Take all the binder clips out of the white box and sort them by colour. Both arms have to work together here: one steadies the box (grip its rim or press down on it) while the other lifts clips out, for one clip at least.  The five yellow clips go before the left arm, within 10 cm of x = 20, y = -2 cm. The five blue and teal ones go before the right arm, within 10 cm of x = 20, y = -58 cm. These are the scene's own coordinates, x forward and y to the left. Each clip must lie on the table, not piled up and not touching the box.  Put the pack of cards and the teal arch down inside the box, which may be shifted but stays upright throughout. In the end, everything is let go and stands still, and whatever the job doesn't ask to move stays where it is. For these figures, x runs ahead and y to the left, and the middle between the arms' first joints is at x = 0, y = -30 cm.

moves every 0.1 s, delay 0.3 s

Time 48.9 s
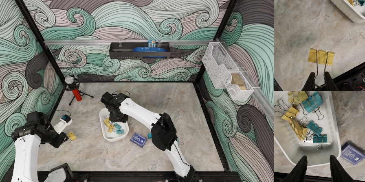C548 R470694361493598516600507502037 L401685330519593532588499452018

R504514497498499495500 L505497497501503498490
R504514496497499495500 L505496497501502498490
R504513496498499495500 L505496497
R504513496498500495500 L505496498
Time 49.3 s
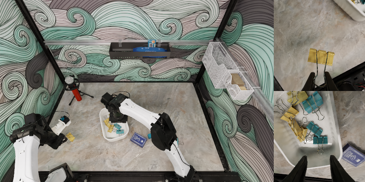C548 R470694361492598517600507502037 L401685329519592533588499452018

R504511496498500496500 L504496498
R504507497498500496500 L502497499
R504504499 L501497500
R503501500 L500498501
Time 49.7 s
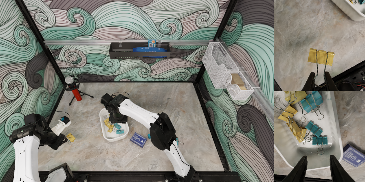C548 R469697360494599515600506502037 L402685328521592532587498451018

R502497501 L499498501
R500495502 L499498502
R499495502 L499498501
R499495502 L499498501
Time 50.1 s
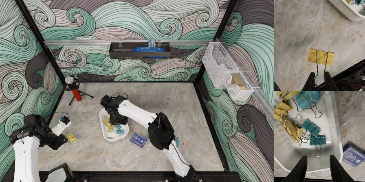C548 R471699360497599514600503502037 L402685328522592533587497450018

R499497501 L499498501
R500498501 L499498501
R500498501
R500498501
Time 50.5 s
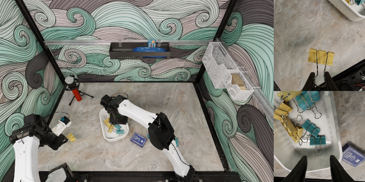C548 R470698360497599514600503502037 L402684328522592533587497450018

R500498501
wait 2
R497497497499499502500 L499509501499500502490
R495495494497499502500 L500517502498500503490
R494499486493498502500 L500532502496499506490
R494505477488497501500 L499545501494498508490
R496511477488497500500 L496538501495497508490
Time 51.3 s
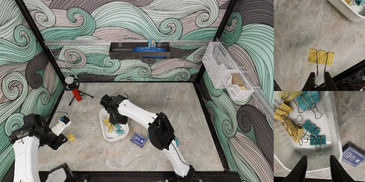C548 R470698360497599514600503502037 L402684329521592534587499450018

R498523475487498498500 L493538504496496507490
R499532476488498497500 L493538506497496507490
R501537477488498496500 L495540504496497505490
R500538482490498497500 L496536503497497505490
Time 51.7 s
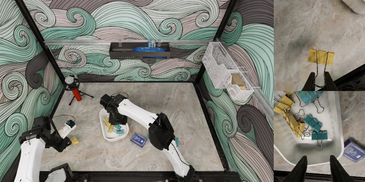C548 R469697357495600508600505503037 L403695328517594529586500449018

R497534488493499499500 L494531504499497504490
R496529492496499500500 L496528504500498504490
R495523494497499501500 L496522503500498503490
R495521494497499501500 L497519502500499503490
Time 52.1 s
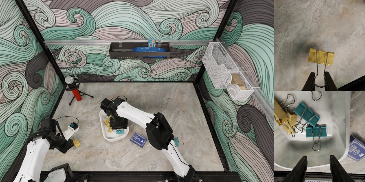C548 R471705352499600501600501504037 L403705329515596525587500450018

R495520494497499501500 L497518501
R496521493497499500500 L498519498499499502490
R497521492496499500500 L498519497498499502490
R497520492496499499500 L499517497498499502490
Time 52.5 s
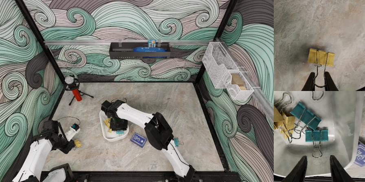C548 R470708353498600501600502504037 L403710330514595527587501451018

R498520492496499499500 L498515498499499503490
R498520492496499499500 L498514499500499503490
R498517492496499500500 L498513498
R499515492496499499500 L498511497
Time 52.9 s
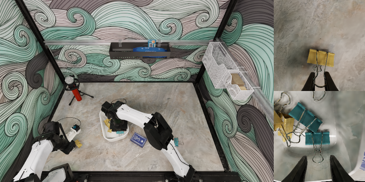C548 R470711353498600501600502504037 L403712330514595528587502451018

R499514492496499500500 L499509497
R499513492496499499500 L499508496498499502490
R499513492496499499500 L499509496498499502490
R499513492496499499500 L499509495498499502490
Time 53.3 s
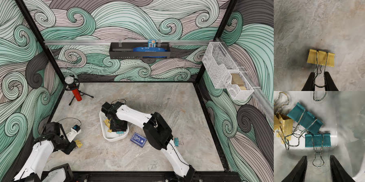C548 R470712353498600501600502504037 L403713331513595529587503451018

R499511492497500499500 L499507496
R500507494 L499504497
R499502497 L499502499
L499502498
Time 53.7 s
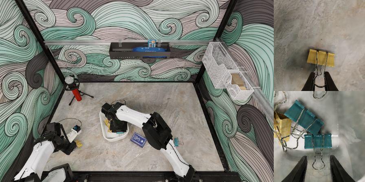C548 R470714351499600499600501504037 L403715330512595528587503451018

L499502498
L499502498
L500502498
L500502498
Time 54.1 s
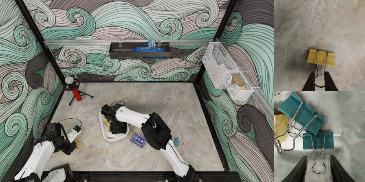C548 R469715350499600498600501504037 L403715330512595529587504452018

R500499501500500500463 L500502498499500500514
R500499501500500500463 L500502498499500500514
R500499501500500500482 L500502498499500500513
R500499501500500500482 L501498501
R500500501500500500482 L501496503
L501497503
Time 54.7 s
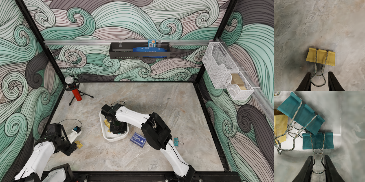C548 R469715350499600498600501504018 L402716329511596527588504452031

R500491501501500502490 L501490503
R500483501501500503490 L501484502
R501466501502500505490 L502473502
R501449501504500508490 L502465502
R501430501505500511490 L505458502500501499506
R501416501507499513490 L508455500499501498506
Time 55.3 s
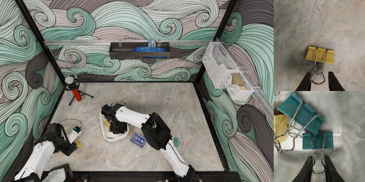C548 R469715350499600497600501504018 L402714329510596527588504452031

R501418502507499512490 L514462503496502498500
R505428501506499510490 L518472505494502497500
R508442499504499507490 L519481507493502497500
R518450495503499505490 L520488512492501498500
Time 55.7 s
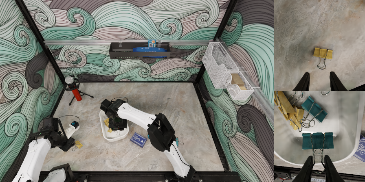C548 R467696351488599503599512504018 L403700333511595530586506450037

R526451492503498505490 L521491517493502499500
R527453492504498506490 L519491518495501499500
R535465489504497504490 L518492520496501499500
R541481486504495501490 L518492521496501499500
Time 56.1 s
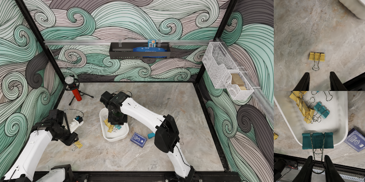C548 R469683350484599505599516505018 L411696336515597521583499444037

R544493486503495499490 L519492521496502499500
R542494489504495500490 L520492522496502498500
R540493492506494501490 L521492521496503498500
R538492492507494501490 L521493520496503498500
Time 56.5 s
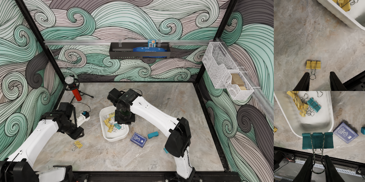C548 R482677345485599505599515507018 L418695343517597515580495441037

R539493492507494500490 L523493520495503497500
R540494493508494500490 L524493520495503496500
R541496493507494499490 L524493519495504496500
R542497493507494499490 L525493519495504495500
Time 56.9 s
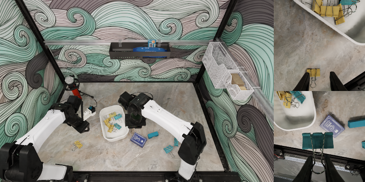C548 R494678340486599505599513511018 L424694350518598510578492437037

R542497492507494499490 L526493518494505495500
R542499492507494498490 L525493517494504495500
R543499491507494498490 L526494517493505495500
R543500490506494497490 L526494516493505495500
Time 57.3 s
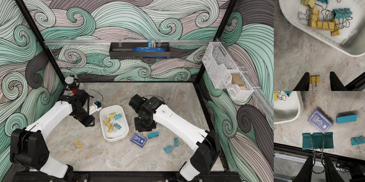C548 R507678337488599506598511514018 L431693358520598505574488434037

R542501490506494497490 L525494515493505495500
R544501488505493496490 L525495514493505495500
R546502487505493496490 L525495514492505495500
R544503487504493495490 L524495513493505495500
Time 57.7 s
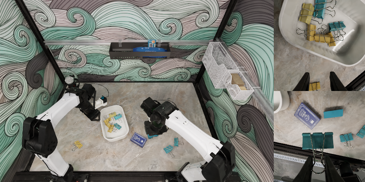C548 R520679333490599509598509517018 L438692366524597500570483431037

R545504485504492495490 L522500511493505495500
R545504484503492495490 L519504507493505496500
R544505484503492495490 L517506506493505496500
R543504484503491494490 L513508504495504497500
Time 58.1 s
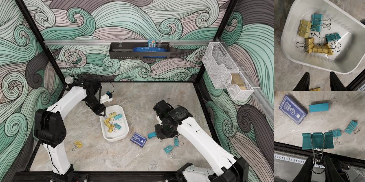C548 R533680330492599511598506520018 L445691373527596495567478429037

R543506483503490494490 L510510502496503497500
R542506483502490494490 L508509501497503497500
R537506484502490495490 L507509502497503497500
R529505486501489496490 L507510502498503497500
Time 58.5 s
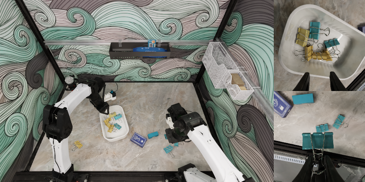C548 R546681326495599513597502522018 L449694375528596491565474429037

R523505488501489496490 L507508503499502497500
R518504490501490497490 L506505503500502497500
R514504491501491498490 L506505501499502498500
R508503493501493499490 L505506499498502498500
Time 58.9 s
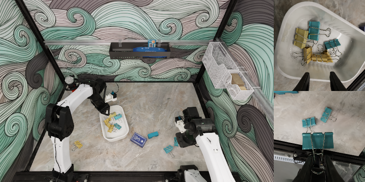C548 R558682322499599514597498525018 L449696376528595489564473428037

R505503494501494500490 L505507499498502498500
R504503494501495500490 L505508499498502498500
R506503493501496500490 L504509499498502498500
R506503493501496500490 L504511498498502498500
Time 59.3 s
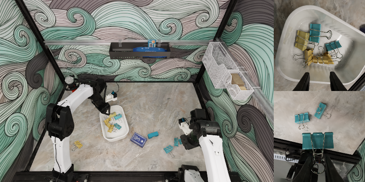C548 R562682321501599514595495530018 L450697377528595490564474428037

R506503493502496500490 L504512498497502498500
R503503495502496501490 L504511497497502498500
R499503496502496501490 L504509497497502499500
R497502497501496501490 L503507496497502498500
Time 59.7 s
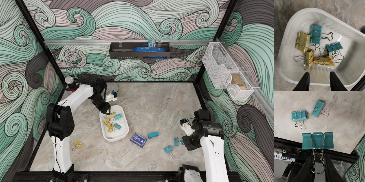C548 R565683320502599514595494530018 L450698377529595491564474428037

R496502497501497502490 L503506495497501499500
R497502497 L503506495497501499500
R497502498 L503507495497501499500
R497502498 L503506496497501499500
